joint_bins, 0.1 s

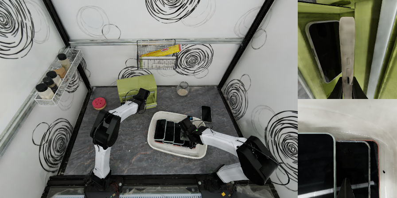R joints 34 82 39 -25 19 39, 271 -190 41, 47 -8 -88, -15 -99 1, 0. L joints -26 117 85 -18 -26 -117, 505 132 109, 72 14 -68, 67 11 73, 12. Camera -126 64 887, 64 -1 -77, -2 -100 0

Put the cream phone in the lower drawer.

128 128 128 128 128 128 0 129 130 129 129 128 129 0
